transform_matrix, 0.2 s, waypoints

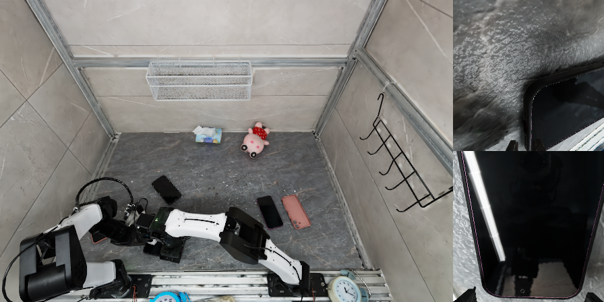R 119 120 33, -2 -1 -100, 98 -19 -1, 74. L 141 270 27, -10 -49 -86, -15 -85 50, 13. Camera -117 -57 888, 64 -1 -77, -1 -100 0
right matrix: 0.187 0.982 -0.017 0.119 0.982 -0.188 -0.013 0.120 -0.016 -0.014 -1.000 0.033; gripper: 0.074
left matrix: 0.984 -0.149 -0.102 0.141 -0.180 -0.850 -0.495 0.270 -0.013 0.505 -0.863 0.027; gripper: 0.013

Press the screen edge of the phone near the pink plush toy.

right matrix: 0.172 0.985 -0.017 0.120 0.985 -0.173 -0.015 0.117 -0.018 -0.014 -1.000 0.031; gripper: 0.073
left matrix: 0.986 -0.138 -0.096 0.144 -0.167 -0.848 -0.504 0.262 -0.012 0.512 -0.859 0.018
